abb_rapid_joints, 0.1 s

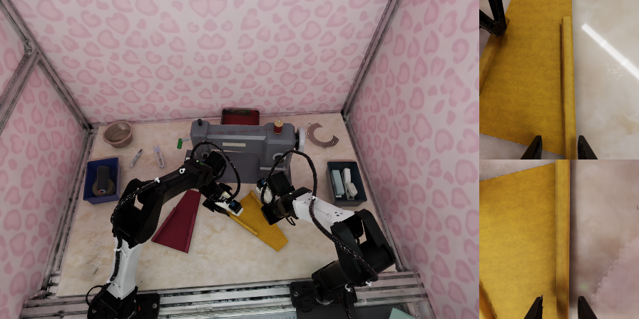R joints 23 85 42 -28 -6 -3, 266 -170 34, 25 22 -94, 47 -88 -9, 29. L joints -37 125 91 -50 34 96, 289 -29 37, -27 -49 -83, -73 66 -15, 30. Camera -137 -36 998, 55 -4 -83, -7 -100 0
T_ROB_R: MoveAbsJ [23.2,85.4,42.2,-28.1,-6.1,-3.2], vmax, fine, tool0;
T_ROB_R: g_MoveTo 29.1;
T_ROB_L: MoveAbsJ [-36.7,125.1,90.6,-49.7,34.0,96.1], vmax, fine, tool0;
T_ROB_L: g_MoveTo 29.8;

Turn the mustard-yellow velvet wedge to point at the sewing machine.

T_ROB_R: MoveAbsJ [23.2,88.3,41.5,-25.3,-5.8,-3.0], vmax, fine, tool0;
T_ROB_R: g_MoveTo 30.3;
T_ROB_L: MoveAbsJ [-37.3,126.0,88.6,-47.5,33.3,94.2], vmax, fine, tool0;
T_ROB_L: g_MoveTo 30.2;
